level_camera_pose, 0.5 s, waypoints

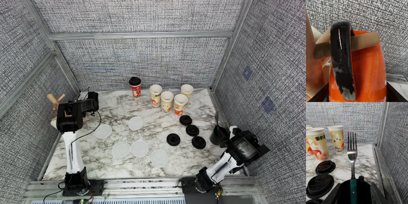R 397 752 435, -15 7 99, 99 2 15, 45. L -578 794 625, -96 29 2, -5 -25 97, 76. Camera 874, -1 75 66, 100 2 0
R599688359485507599599502515045 L355699406404529502495475597076

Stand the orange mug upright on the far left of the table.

R595677349484508598599503516086 L352697412404529501495478597036
